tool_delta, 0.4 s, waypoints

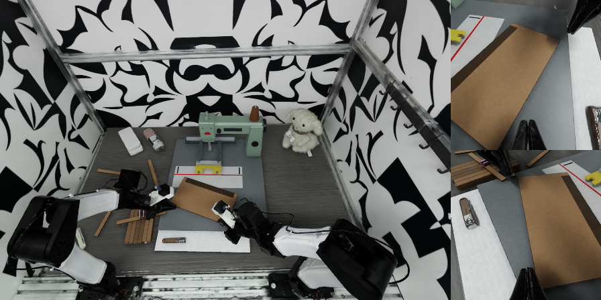R -30 809 331, -70 58 41, 51 0 86, 0. L -214 809 392, 81 58 12, 15 -1 -99, 0. Camera 875, -1 77 64, 100 2 0

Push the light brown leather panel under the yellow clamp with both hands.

R491491519499500501500 L477493500500499500501
